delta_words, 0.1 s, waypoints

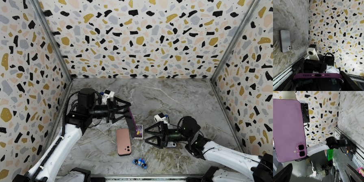R 60 652 295, -100 6 -1, 6 100 -6, 92. L -41 585 391, 94 25 25, 24 -97 7, 71. Camera 889, 1 76 65, 100 -1 0

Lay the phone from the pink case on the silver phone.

R right 16 up 44 near 14 tipaway 2 ccw 1 tipleft 17 open 1 L right 46 down 3 near 32 cw 10 tipleft 1 close 16
